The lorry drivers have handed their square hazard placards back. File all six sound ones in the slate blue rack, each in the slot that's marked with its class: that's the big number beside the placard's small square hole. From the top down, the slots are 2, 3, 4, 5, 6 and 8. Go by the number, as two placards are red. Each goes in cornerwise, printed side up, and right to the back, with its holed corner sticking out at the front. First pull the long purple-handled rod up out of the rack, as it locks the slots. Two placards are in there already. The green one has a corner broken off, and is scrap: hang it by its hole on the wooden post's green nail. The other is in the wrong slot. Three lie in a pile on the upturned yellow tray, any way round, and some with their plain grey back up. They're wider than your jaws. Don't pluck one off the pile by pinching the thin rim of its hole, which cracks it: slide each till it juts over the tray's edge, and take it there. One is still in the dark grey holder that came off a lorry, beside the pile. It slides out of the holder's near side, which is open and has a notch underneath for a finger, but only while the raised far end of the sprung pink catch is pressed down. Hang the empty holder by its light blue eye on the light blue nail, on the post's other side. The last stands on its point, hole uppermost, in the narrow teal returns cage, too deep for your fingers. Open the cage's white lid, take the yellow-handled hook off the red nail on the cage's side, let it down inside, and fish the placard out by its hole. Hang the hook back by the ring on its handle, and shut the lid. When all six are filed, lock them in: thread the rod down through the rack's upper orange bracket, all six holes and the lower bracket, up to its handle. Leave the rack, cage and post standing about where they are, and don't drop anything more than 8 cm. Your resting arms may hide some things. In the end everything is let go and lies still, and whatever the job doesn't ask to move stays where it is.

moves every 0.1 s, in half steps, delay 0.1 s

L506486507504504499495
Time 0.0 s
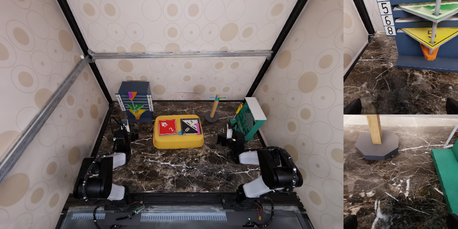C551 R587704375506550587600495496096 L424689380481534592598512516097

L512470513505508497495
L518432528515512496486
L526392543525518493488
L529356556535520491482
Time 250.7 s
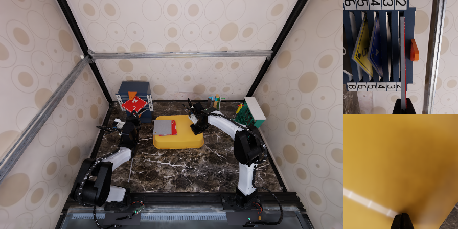C551 R536699376491598519590500545000 L442657388489500599500400500005

R504520491493500496500
R504520491493500496500
R504520491493500496500
R504520491493500496500
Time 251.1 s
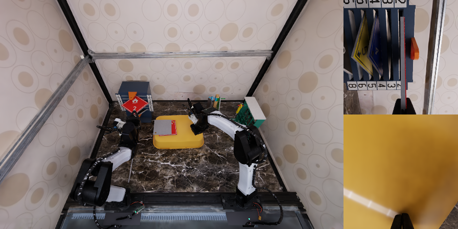C551 R536699376491598519590500545000 L442657388490500599500400500005

R506520490493500496500
R506520490493500496500
R504520491493500496500
R504520491493500496500
R506520490493500496500
R504520491493500496500
R504520491493500496500
R504520491493500496500 L498500509502504499496
R506520490493500496500 L497498519502510499496
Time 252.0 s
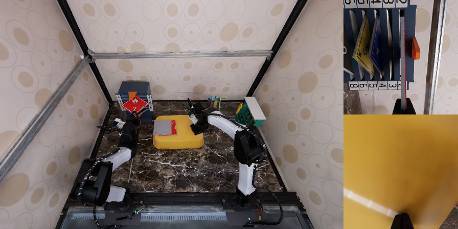C551 R536699376491598519590500545000 L442658388490500599501400500005

R504520491493500496500 L485498539502516499496
R504520491493500496500 L479496555502522499496
R504520491493500496500 L479498563502524499496
R504520491493500496500 L484498566502524499496
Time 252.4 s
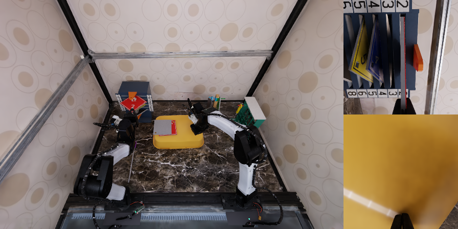C551 R536699376491598519590500545000 L436658396495501600501400501005

R504520491493500496500 L495498567502520499496
R504520491493500496500 L499500568502516499496
R504520491493500496500 L503500559502510499496
R504520491493500496500 L505500550502506499496
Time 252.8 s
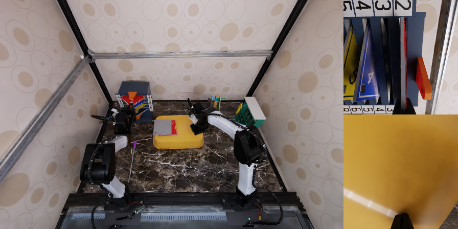C551 R536699376491598519590500545000 L435658408501500600501400500005

R506520490493500496500 L503500536
R504520491493500496500 L502500531
R504520491493500496500 L503502518
R506520490493500496500 L501504510
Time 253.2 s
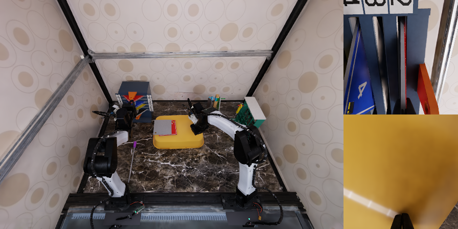C551 R536699376491598519590500545000 L435657413503500600501400499005

R504520491493500496500 L499506504
R504520491493500496500 L499506504
R506520490493500496500 L499506504
R504520491493500496500 L499506504
R504520491493500496500 L499506504
R506520490493500496500 L499504504
R506520490493500496500 L499504504
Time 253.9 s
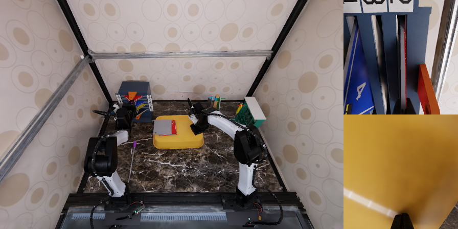C551 R536699376491598519590500545000 L435657413503499600501400499005

R504520491493500496500 L499504502
R504520491493500496500 L501504502
R506520490493500496500 L501504502
R504520491493500496500 L501504502
R504520491493500496500 L501504502498500499514
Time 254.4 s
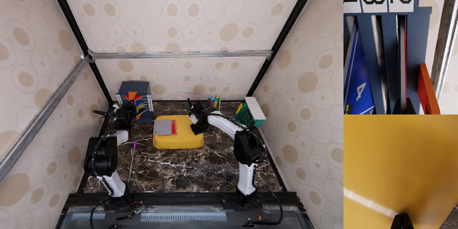C551 R536699376491598519590500545000 L435658413503499600501400499005

R504520491493500496500 L501504502498500499513
R506520490493500496500 L501504502499500498510
R504520491493500496500 L499504498
R504520491493500496500 L499504496
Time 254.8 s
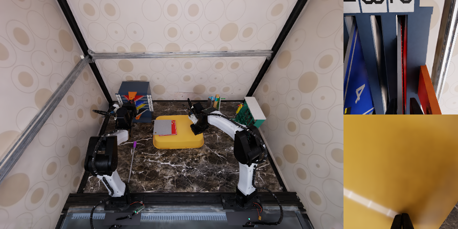C551 R536699376491598519590500545000 L435658413503499600501400499017

R504520491493500496500 L499504496
R504520491493500496500 L499504480
R506520490493500496500 L498504461
R506520490493500496500 L497512435496500501500
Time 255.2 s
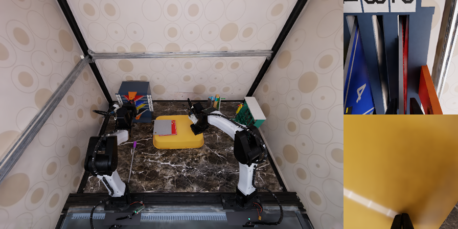C551 R536699376491598519590500545000 L435660412503501600500400501017

R506520490493500496500 L496504416495498503500
R504520491493500496500 L529526420476506519492
R504520491493500496500 L561552432455514535492
R506520490493500496500 L598570449437524552486
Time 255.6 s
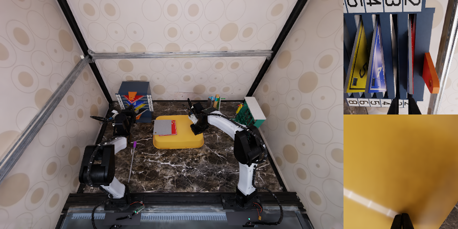C551 R536699376491598519590500545000 L437661401505508600505400508009

R504520491493500496500 L624586453426532563491
R504520491493500496500 L628586460424538572500
R506520490493500496500 L621580456425542578500
R504520491493500496500 L614586453426546582500
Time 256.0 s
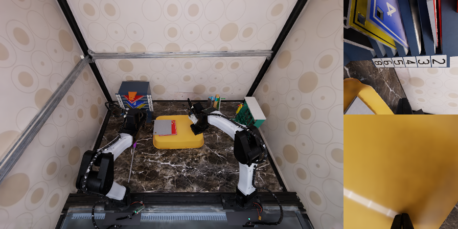C551 R536699376491598519590500545000 L462667397519541589537413532000

R504520491493500496500 L611600450425550586500
R506520490493500496500 L602604446427554585500
R506520490493500496500 L591594447433556584500
R504520491493500496500 L574576450443552575500
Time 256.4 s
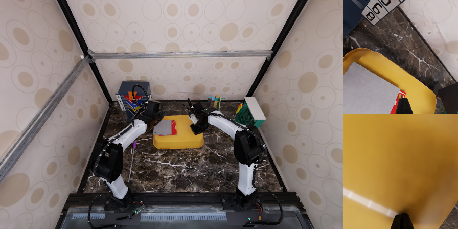C551 R536699376491598519589500545000 L485677395521572566573444538000

R504520491493500496500 L560564451452548569500
R506520490493500496500 L543556449458544561500
R504520491493500496500 L535550453461540556500
R504520491493500496500 L529546455464538553500
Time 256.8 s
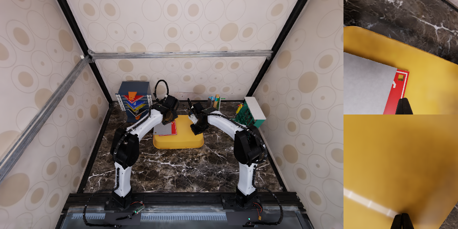C551 R536699376491598519589500545000 L499683393514587547592471526000

R504520491493500496500 L529542459466538552500
R506520490493500496500 L528542464471536547500
R504520491493500496500 L505534465479524537500
R504520491493500496500 L483526465482514527500
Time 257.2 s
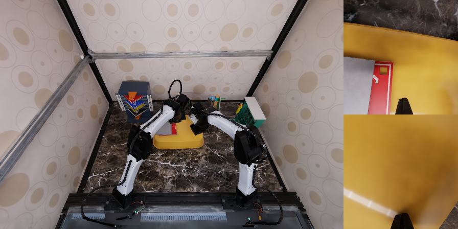C551 R536699376491598519589500545000 L508688392507593536599488511000

R504520491493500496500 L469514469487506522500
R504520491493500496500 L475506482494504516500
R506520490493500496500 L480504489495502514500
R504520491493500496500 L483504490497502511500
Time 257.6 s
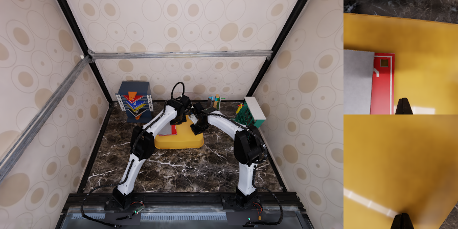C551 R536699376491598519589500545000 L506689389503595532599494509000

R504520491493500496500 L485502491498502509500
R506520490493500496500 L490506494498500507500
R506520490493500496500 L495506495
R504520491493500496500 L497504497
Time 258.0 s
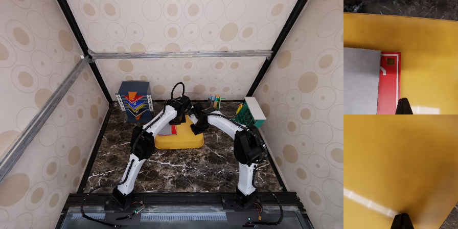C551 R536699376491598519589500545000 L504689388500595531600498509000

R504520491493500496500
R504520491493500496500 L504502499
R504520491493500496500 L504502501
R506520490493500496500 L504502501
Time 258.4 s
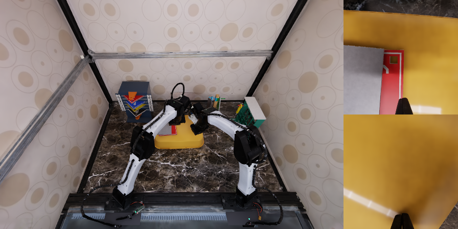C551 R536699376491598519589500545000 L504689388499595531600498509000

R504520491493500496500 L504502501
R504520491493500496500 L504500501
R504520491493500496500 L504498501
R506520490493500496500 L502496501
